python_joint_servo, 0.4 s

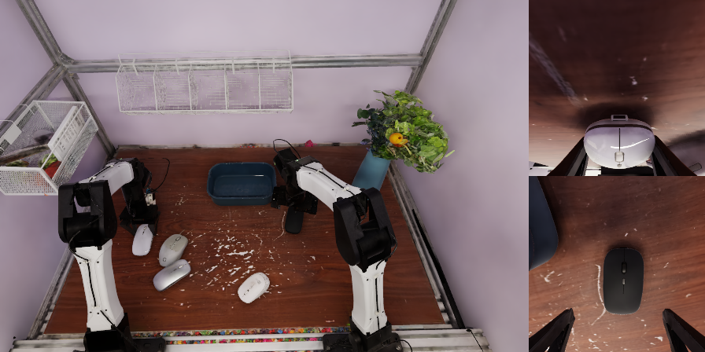R joints 23 117 91 -56 5 35, 394 -156 79, 17 -3 -99, -22 -98 0, 88. L joints 5 130 98 -77 -1 4, 350 336 21, -34 -1 -94, 0 -100 1, 57. Camera -127 -50 886, 63 -1 -77, -2 -100 0
right.servo_j([0.402, 2.036, 1.593, -0.985, 0.092, 0.602])
right.gripper.move(0.088)
left.servo_j([0.082, 2.277, 1.710, -1.342, -0.018, 0.077])
left.gripper.move(0.057)

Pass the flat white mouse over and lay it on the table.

right.servo_j([0.399, 2.033, 1.582, -0.987, 0.093, 0.601])
left.servo_j([0.082, 2.285, 1.707, -1.342, -0.022, 0.075])
left.gripper.move(0.016)
